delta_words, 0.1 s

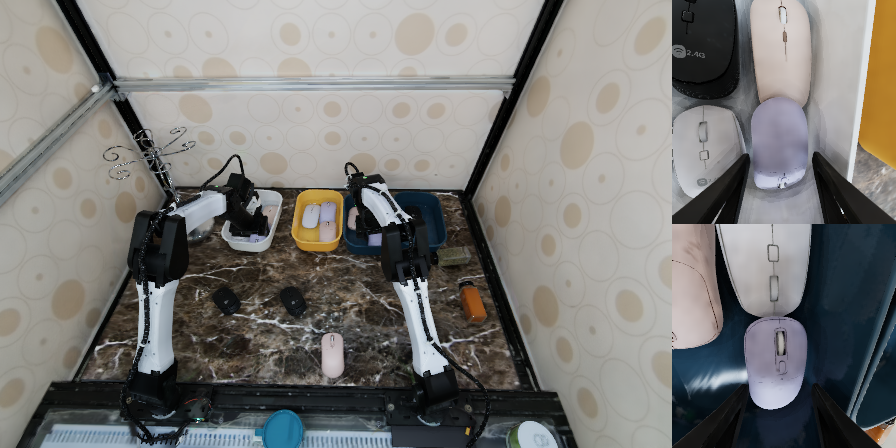R 130 814 654, 28 96 9, 96 -28 -5, 65. L -262 815 669, 23 94 25, 97 -20 -13, 65. Camera 858, 0 75 66, 100 0 0

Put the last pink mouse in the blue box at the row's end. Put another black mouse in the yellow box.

R left 12 up 95 near 39 tipaway 6 ccw 2 tipleft 2 open 2 L left 7 up 90 near 24 tipaway 5 ccw 7 tipleft 1 open 2
